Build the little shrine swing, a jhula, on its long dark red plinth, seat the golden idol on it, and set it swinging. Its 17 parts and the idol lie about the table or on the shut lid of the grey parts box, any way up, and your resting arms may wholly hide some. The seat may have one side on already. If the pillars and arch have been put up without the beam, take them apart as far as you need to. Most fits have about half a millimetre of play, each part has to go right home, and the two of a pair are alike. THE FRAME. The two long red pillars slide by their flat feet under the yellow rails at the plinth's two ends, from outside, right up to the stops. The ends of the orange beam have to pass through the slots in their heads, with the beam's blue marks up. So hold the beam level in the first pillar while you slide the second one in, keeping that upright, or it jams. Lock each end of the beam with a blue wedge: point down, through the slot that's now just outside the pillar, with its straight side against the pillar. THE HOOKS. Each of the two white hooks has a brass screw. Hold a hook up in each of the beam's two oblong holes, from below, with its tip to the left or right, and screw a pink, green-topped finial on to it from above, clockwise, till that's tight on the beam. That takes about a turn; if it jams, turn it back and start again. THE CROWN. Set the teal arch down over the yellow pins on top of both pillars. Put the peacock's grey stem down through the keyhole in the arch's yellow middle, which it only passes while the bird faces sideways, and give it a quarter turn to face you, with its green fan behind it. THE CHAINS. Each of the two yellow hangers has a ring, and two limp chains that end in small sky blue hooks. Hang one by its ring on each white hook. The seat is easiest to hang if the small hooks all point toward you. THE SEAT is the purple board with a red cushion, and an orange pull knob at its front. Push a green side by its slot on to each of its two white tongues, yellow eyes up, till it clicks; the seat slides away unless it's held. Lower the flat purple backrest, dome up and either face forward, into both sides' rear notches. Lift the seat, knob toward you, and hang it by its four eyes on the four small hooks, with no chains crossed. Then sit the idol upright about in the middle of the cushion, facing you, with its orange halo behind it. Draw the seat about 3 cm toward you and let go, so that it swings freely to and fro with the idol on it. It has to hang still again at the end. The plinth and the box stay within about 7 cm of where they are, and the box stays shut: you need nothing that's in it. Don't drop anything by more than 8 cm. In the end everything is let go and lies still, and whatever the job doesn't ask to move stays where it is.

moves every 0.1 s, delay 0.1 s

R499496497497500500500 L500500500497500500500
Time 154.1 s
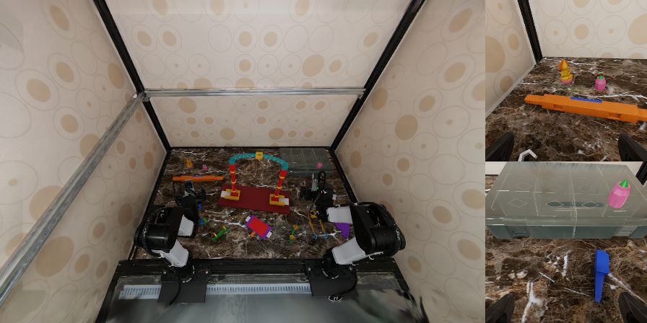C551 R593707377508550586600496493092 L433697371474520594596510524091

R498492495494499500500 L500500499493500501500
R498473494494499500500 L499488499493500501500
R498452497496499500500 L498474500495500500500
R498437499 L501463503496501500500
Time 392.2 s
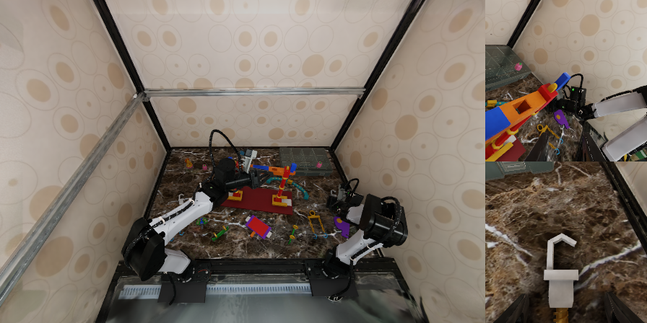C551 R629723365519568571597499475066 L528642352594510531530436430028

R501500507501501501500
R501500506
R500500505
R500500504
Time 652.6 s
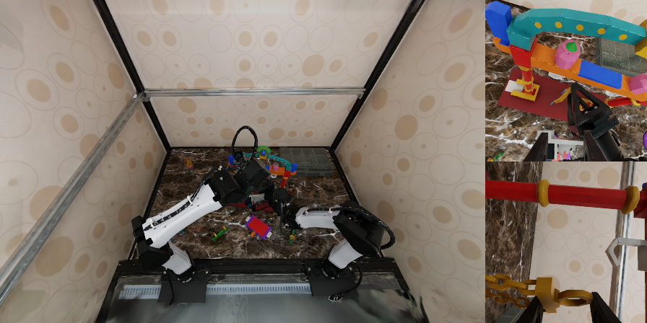C551 R517677370454512588490401508040 L507646348518569570596471504029

R489460506510499513490
R491462504510499513490
R493465502509499513490
R495465502509499513490
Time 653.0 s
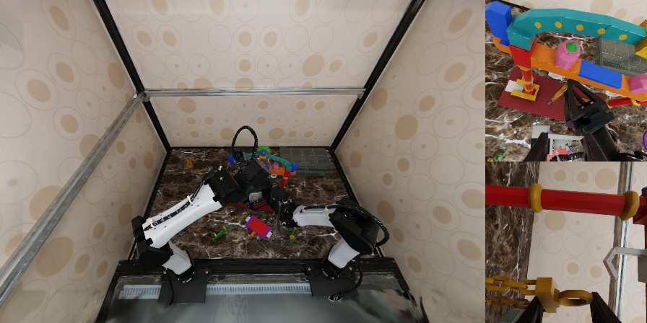C551 R516677371454512588490401508040 L507646348518569570596471504029

R495463502510499513490
R495462502510499513490
R495461501510499513490
R495460501510499513490
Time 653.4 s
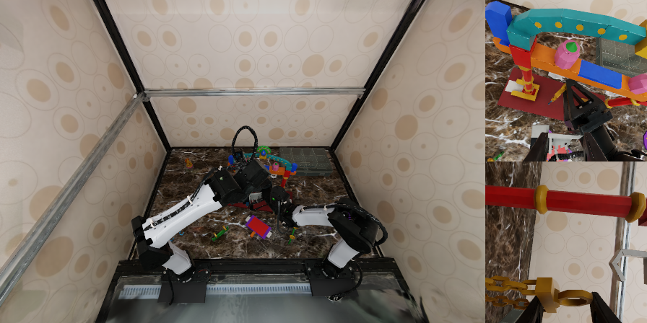C551 R516677371454512588489401508040 L507646348518569570596471504029

R496460501510500513490
R496462501509500513490
R498468501508500511490
R500474500507500510490
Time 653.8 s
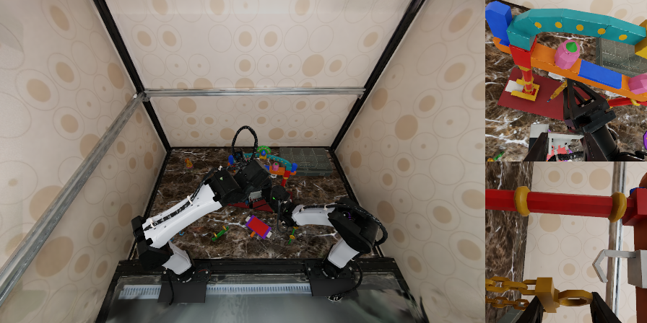C551 R515672372454505588495400503040 L507646348518569570596471504029

R501481499505500508490
R501486499503500506490
R501492499501500503490
R501496499
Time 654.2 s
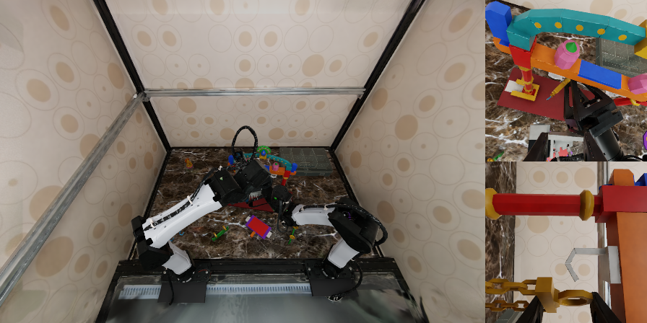C551 R514668372454500589500400500040 L507645348518569570596471504029

R501498499
R501498499
hold
hold
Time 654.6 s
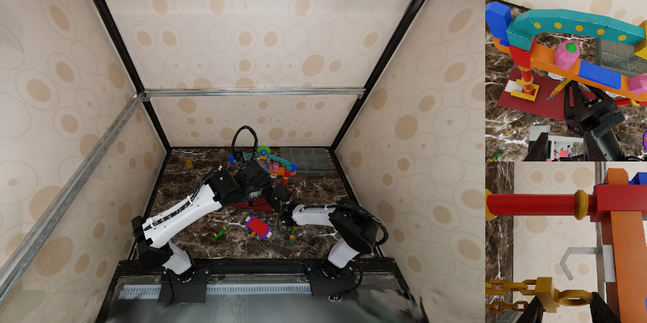C551 R515668372454499589501400500040 L507645348518569570596471504029

hold
R499501498
R498501497499499499490
R497501496
R496501495499498500490
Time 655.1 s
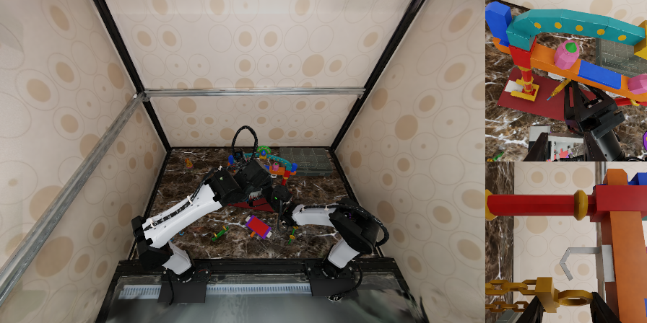C551 R514668371453500588501400500040 L507645348518569570596471504029

R495502497500499500490
R495503499500501500490
R493503500
R491504502
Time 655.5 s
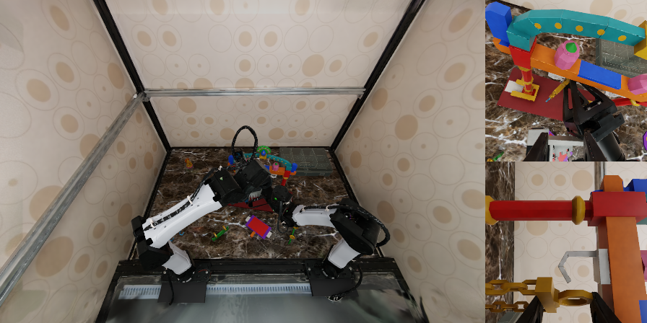C551 R513667370452499588501400500040 L507645348518569570596471504029

R492504504
R492507505
R490509505
R491510505
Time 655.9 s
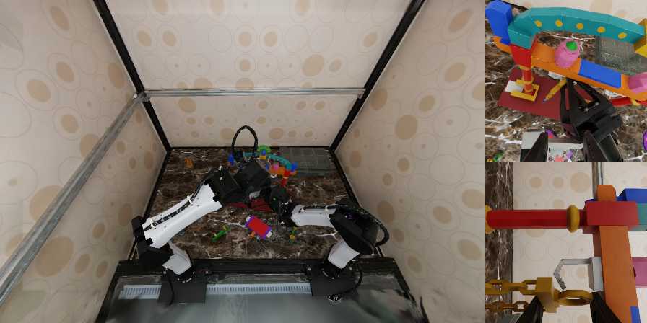C551 R511666370452498588502400499040 L507645348518569570596471504029

R490511505
R488512504
R488512503
R486513502
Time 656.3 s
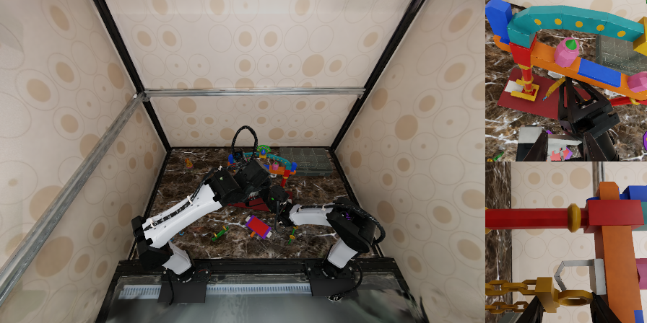C551 R512667371456498590503400499040 L507645348518569570596471504029

R485514501499497498490
R485514501499497498490
R500500500500500500490
hold
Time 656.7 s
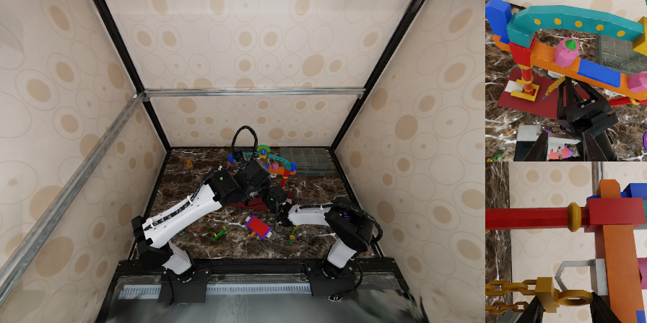C551 R511667371457497590504400499040 L507645348518569570596471504029

hold
hold
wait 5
R500501499499498499490
R500502498498495497490
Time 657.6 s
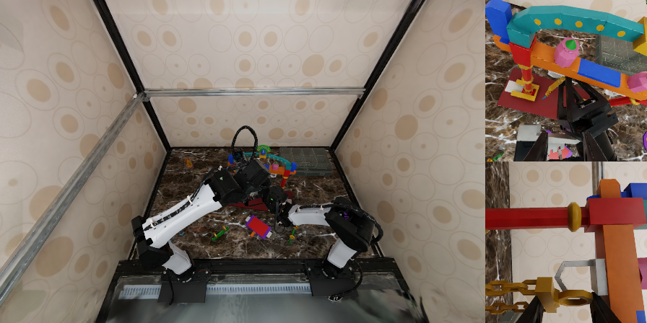C551 R511667371457498590504400499040 L507645348518569570596471504029

R500503498498494497490
R499505496497494497490
R499503496499495498490
R500502497499497499490
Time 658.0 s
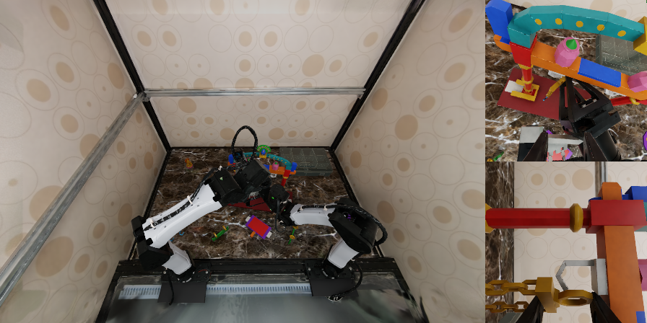C551 R512667371453501588501400501040 L507645348518569570596471504029

R498505497
R497507497
R497507498
R499507499
R499507499
R499507499
R499507499
R499507499
R499506499
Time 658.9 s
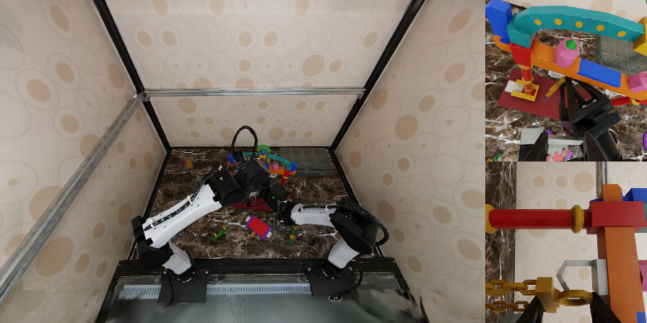C551 R512667371452501588501400501040 L507645348518569570596471504029

R499506500
R499506501
R500506500
R501505500
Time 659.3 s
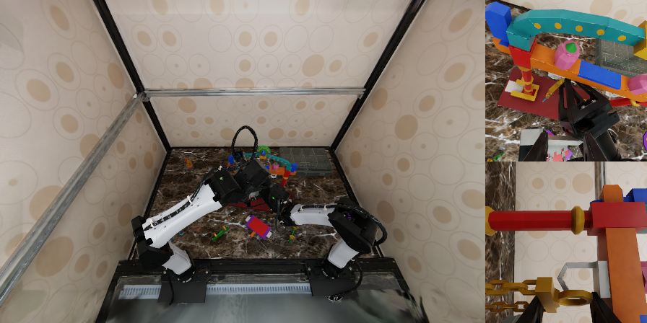C551 R511667371452500587502400501040 L507645348518569570596471504029

R501505500
R501505500
R501505500
R501505500
R501504501
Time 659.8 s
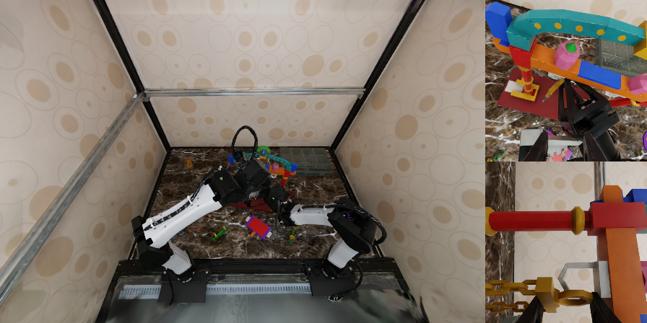C551 R511668371451500587502400501040 L507645348518569570596471504029

R501504501
R501503501
R501503501
R500502501
R500504501
R500505501500500500490
R500506501
R501505500500500500490
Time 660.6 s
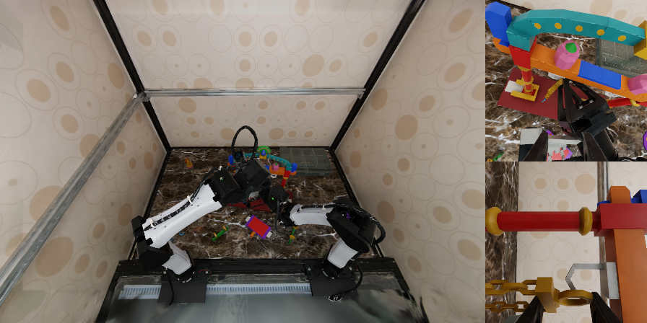C551 R511670371451502587500400502040 L507645348518569570596471504029

hold
hold
hold
hold
hold
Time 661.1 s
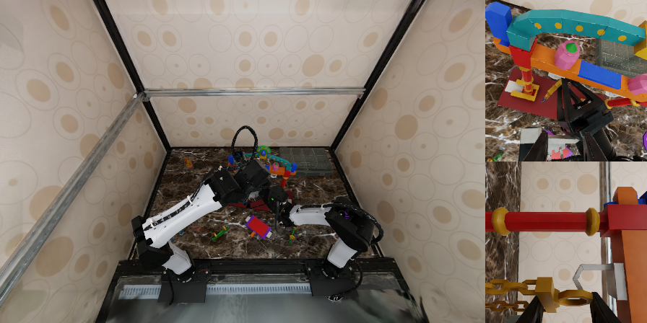C551 R511671371451502587500400502040 L507645348518569570596471504029

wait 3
R500498500
hold
R498497501500500500490
R496497502499500499490
R496495502
R497494502500500500490
R497494502
R497494502
R497494502
R497494502
R497494501
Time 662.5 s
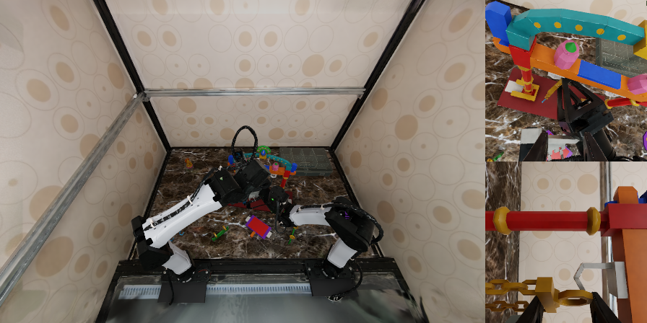C551 R511671371452502587500400502040 L507645348518569570596471504029

R498494501
R499496500
R499496499
R500496499
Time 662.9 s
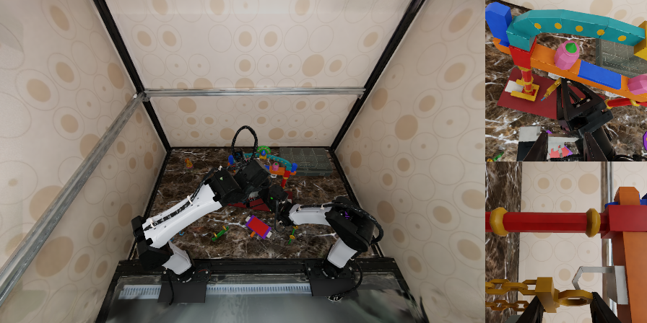C551 R510670371452503587499400503040 L507645348518569570596471504029

R500496499
R500496499
R500496499
R500496499
R500496499
R499495499
R498494499
R497493499501499501490
R497492499
R498495499
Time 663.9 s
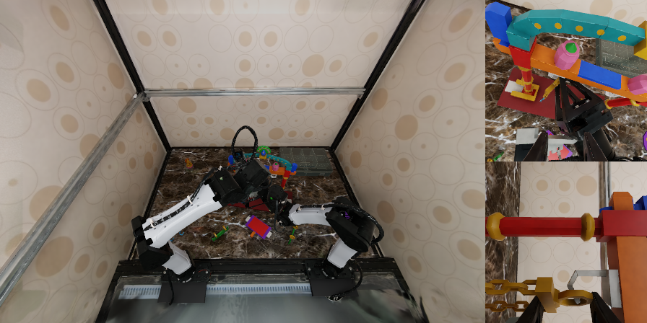C551 R509669371451502587500400502040 L507645348518569570596471504029

R498497499
R497500500
R496501501
R495502501
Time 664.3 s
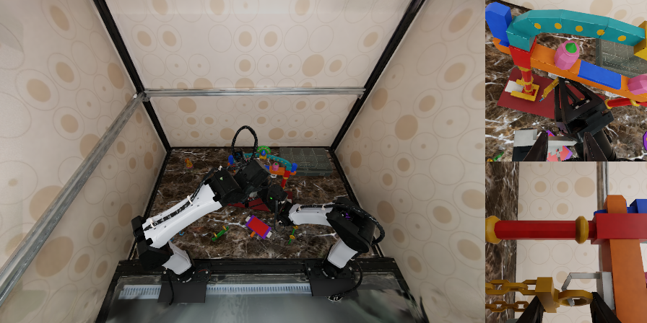C551 R509668371451501587501400502040 L507645348518569570596471504029

R494504501
R493505501
R493506502500499500490
R493507502
